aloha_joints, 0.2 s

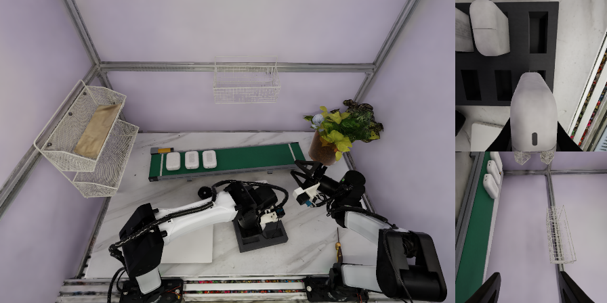R joints -6 76 27 50 -57 -89, 344 -192 229, 63 78 -1, 2 0 100, 61. L joints -63 99 82 -60 2 16, 168 -25 131, 7 -20 -98, -98 -19 -4, 27. Camera -119 70 887, 64 -2 -77, -2 -100 1
[-1.092, 1.735, 1.434, -1.055, 0.028, 0.288, 0.29, -0.106, 1.332, 0.464, 0.874, -0.990, -1.552, 0.65]

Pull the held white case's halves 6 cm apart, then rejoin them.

[-1.097, 1.487, 1.326, -0.851, -0.140, 0.537, 0.13, -0.078, 1.322, 0.460, 0.858, -1.010, -1.554, 0.64]
